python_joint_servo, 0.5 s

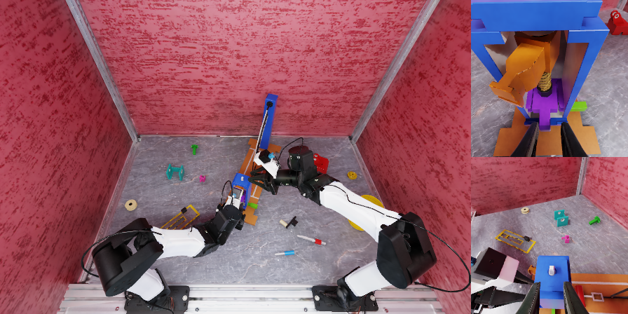R joints 28 88 62 -4 -40 -18, 335 -8 227, 29 87 -40, 94 -33 -2, 21. L joints -53 86 30 26 -26 -15, 293 45 102, 82 -35 -45, -39 -92 0, 22. Camera -127 61 893, 64 -1 -77, 0 -100 1
right.servo_j([0.485, 1.535, 1.076, -0.063, -0.693, -0.317])
right.gripper.move(0.021)
left.servo_j([-0.916, 1.509, 0.529, 0.457, -0.459, -0.257])
left.gripper.move(0.022)

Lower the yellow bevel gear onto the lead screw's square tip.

right.servo_j([0.485, 1.535, 1.076, -0.056, -0.689, -0.317])
right.gripper.move(0.022)
left.servo_j([-0.961, 1.395, 0.484, 0.346, -0.514, -0.299])
